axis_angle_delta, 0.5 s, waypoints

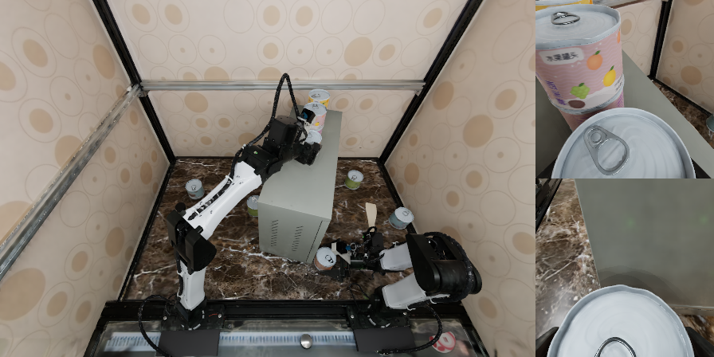R 181 -159 38, 20 91 -37, 98 -22 -1, 92. L 424 -73 403, 71 -62 -34, -66 -75 0, 74. Camera -127 69 872, 65 -2 -76, -1 -100 1

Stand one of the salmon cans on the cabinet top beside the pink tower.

right position: 0.0 0.0 0.0; gripper: 9.2
left position: -0.1 0.1 -1.2; rotation: 0.69 0.73 0.02 2.0; gripper: 6.1
